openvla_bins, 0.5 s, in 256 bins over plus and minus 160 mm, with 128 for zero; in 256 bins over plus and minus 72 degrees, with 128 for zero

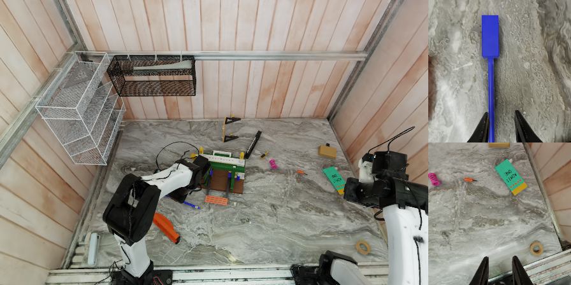R 435 160 718, 14 22 97, 95 25 -20, 27. L -161 201 926, -45 37 81, 37 -75 55, 29. Camera 887, 0 -63 -78

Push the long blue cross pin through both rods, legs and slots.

128 128 128 128 128 128 73 120 136 135 126 127 128 78
